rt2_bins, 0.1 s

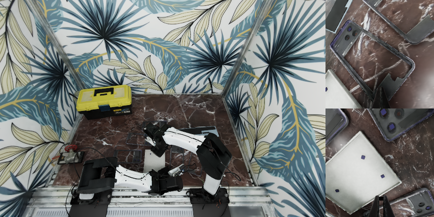R 220 -48 63, 7 7 -99, 78 -62 1, 6. L 123 -119 19, 59 -37 -71, -77 -52 -37, 0. Camera -110 -61 878, 62 -1 -78, -1 -100 0

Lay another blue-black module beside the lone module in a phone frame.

0 131 113 127 130 130 100 250 128 128 128 128 128 128 255
